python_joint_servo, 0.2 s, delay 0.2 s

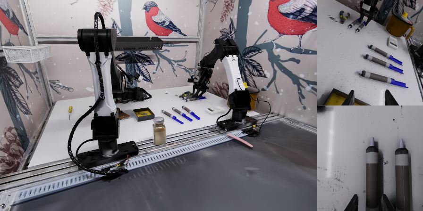R joints -15 128 96 -70 -28 -109, 386 -330 33, -4 51 -86, 100 1 -4, 33. L joints -18 93 33 24 59 10, 275 62 111, 12 -94 -32, -90 -24 37, 40. Camera -511 336 390, 85 -37 -37, -40 -92 0
right.servo_j([-0.270, 2.242, 1.675, -1.214, -0.489, -1.897])
right.gripper.move(0.033)
left.servo_j([-0.312, 1.631, 0.576, 0.418, 1.032, 0.172])
left.gripper.move(0.040)

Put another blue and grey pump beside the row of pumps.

right.servo_j([-0.246, 1.978, 1.377, -0.992, -0.525, -1.597])
right.gripper.move(0.037)
